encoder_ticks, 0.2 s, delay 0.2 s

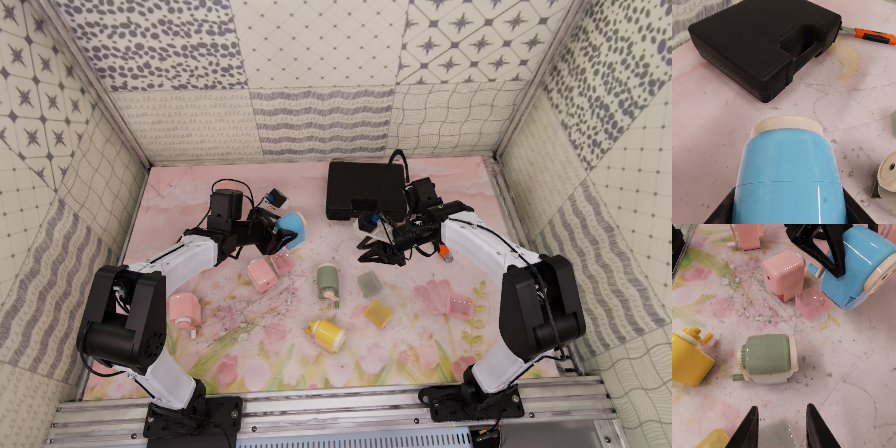R joints 17 95 67 -41 -50 -62, 305 -79 159, 0 80 -60, 100 -3 -3, 30. L joints -15 98 58 -4 33 26, 400 107 128, 44 -69 -58, -82 -57 6, 57. Camera -100 9 906, 55 -3 -84, -5 -100 0
2237,3133,2814,1586,1479,1345,30,1881,3167,2706,2004,2424,2338,57

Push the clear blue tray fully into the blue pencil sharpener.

2237,3133,2814,1586,1479,1345,30,1891,3217,2697,2145,2291,2223,38
